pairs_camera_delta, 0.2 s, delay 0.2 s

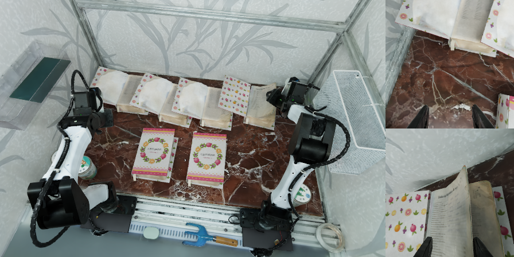R 383 -155 1056, -14 -38 92, 84 44 31, 44. L -358 -46 891, -10 -14 98, 99 -9 9, 45. Camera 918, 2 -54 -84

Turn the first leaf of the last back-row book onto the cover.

R: position x=-64 y=-43 z=-39 rotation rx=-4.0 ry=-4.6 rz=-2.0 grip=+1 | L: position x=+0 y=+0 z=+0 rotation rx=+0.0 ry=-0.1 rz=+0.0 grip=-1
